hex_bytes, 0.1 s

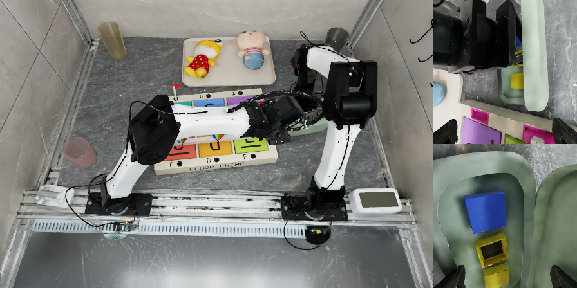R 300 791 509, 8 95 -31, 18 -32 -93, 81. L 214 715 453, 44 71 55, 16 54 -82, 88. Camera 840, 0 89 45, 100 -1 0

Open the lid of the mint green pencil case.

7FB7F87FF8008008001D18008008008008008000BF
